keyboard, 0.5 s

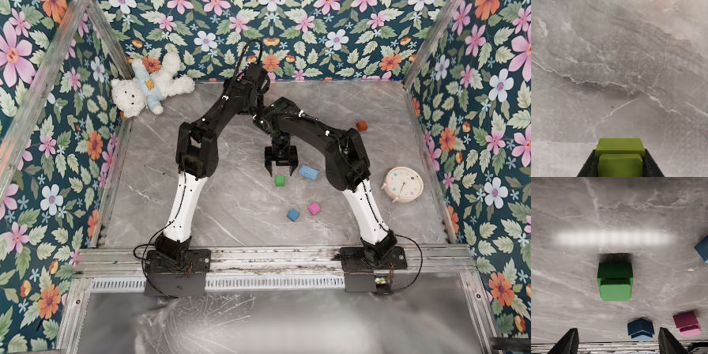R 49 889 473, 3 95 -31, 100 -3 2, 60. L -60 877 733, 0 89 46, 100 0 1, 31. Camera 959, 0 89 46, 100 0 0

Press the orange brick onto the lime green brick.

R> d111 r2 w80 i10 q5 j1 L> d16 r20 s47 x31
